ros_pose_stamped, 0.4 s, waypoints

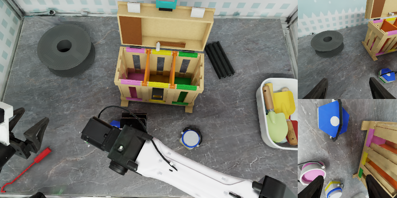R 242 45 111, 44 -4 -90, 90 1 44, 71. L 245 311 205, 86 -31 -41, -34 -94 0, 66. Camera 122 1 729, 33 2 -94, 3 -100 -1
right_pose: {position: {x: 0.2416, y: 0.0453, z: 0.1109}, orientation: {x: 0.689, y: 0.689, z: 0.143, w: 0.175}}
right_gripper: {position: 0.0709}
left_pose: {position: {x: 0.2447, y: 0.3110, z: 0.2052}, orientation: {x: 0.826, y: -0.146, z: 0.536, w: 0.094}}
left_gripper: {position: 0.0659}

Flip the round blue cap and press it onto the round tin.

right_pose: {position: {x: 0.2303, y: -0.1106, z: 0.0952}, orientation: {x: 0.568, y: 0.823, z: 0.013, w: 0.019}}
right_gripper: {position: 0.0720}
left_pose: {position: {x: 0.2448, y: 0.3111, z: 0.2052}, orientation: {x: 0.826, y: -0.146, z: 0.537, w: 0.093}}
left_gripper: {position: 0.0657}
